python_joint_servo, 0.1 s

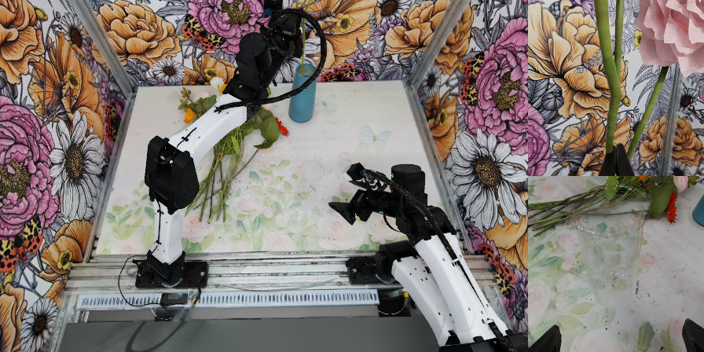R joints 9 31 27 -38 -35 -27, 182 -179 161, 51 67 -54, 79 -62 -1, 94. L joints -35 118 110 26 -2 -5, 510 -60 463, 79 -53 31, -58 -81 8, 3. Camera -160 22 888, 48 1 -88, -1 -100 -2
right.servo_j([0.160, 0.545, 0.464, -0.664, -0.615, -0.478])
right.gripper.move(0.094)
left.servo_j([-0.617, 2.063, 1.929, 0.454, -0.033, -0.084])
left.gripper.move(0.003)

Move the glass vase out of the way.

right.servo_j([0.153, 0.539, 0.476, -0.654, -0.670, -0.495])
right.gripper.move(0.095)
left.servo_j([-0.610, 2.113, 1.966, 0.550, 0.003, -0.081])
left.gripper.move(0.000)
